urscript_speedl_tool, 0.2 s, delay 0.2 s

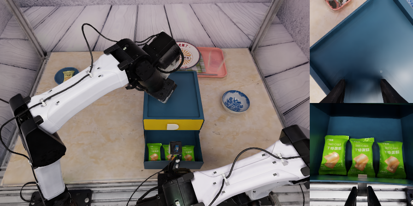R 57 622 174, -3 78 63, 100 1 4, 14. L 21 512 404, 26 89 37, 80 1 -60, 53. Camera 747, 0 82 57, 100 0 0

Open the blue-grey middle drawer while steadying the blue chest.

speedl(in_tool([-0.093, 0.002, -0.053, 0.03, -0.19, -0.01]), a=5) # right
rq_move(227) # right
speedl(in_tool([0.002, 0.001, 0.001, 0.00, 0.00, 0.00]), a=5) # left
rq_move(99) # left
